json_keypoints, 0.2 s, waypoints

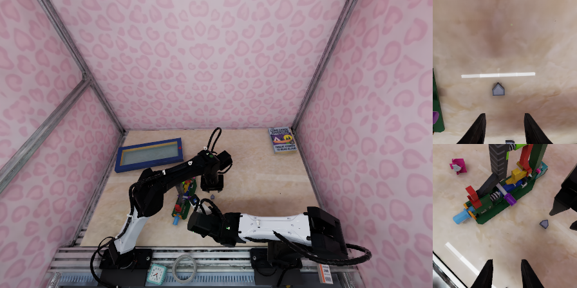R 140 -9 128, 55 39 -74, 64 -77 7, 31. L 275 -52 67, -6 -5 -100, 0 -100 5, 43. Camera -114 -80 884, 64 1 -77, 0 -100 -2
{"right": {"points": [74.0, -55.2, 216.5, 123.9, 11.0, 126.0, 156.6, -28.6, 129.7]}, "left": {"points": [282.1, -45.8, 186.7, 275.0, -83.6, 68.7, 275.2, -20.2, 65.4]}}

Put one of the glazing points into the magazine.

{"right": {"points": [74.2, -55.3, 216.5, 123.6, 11.2, 125.8, 157.0, -29.1, 129.6]}, "left": {"points": [278.0, -45.0, 173.4, 267.1, -76.7, 54.0, 267.4, -14.4, 53.7]}}
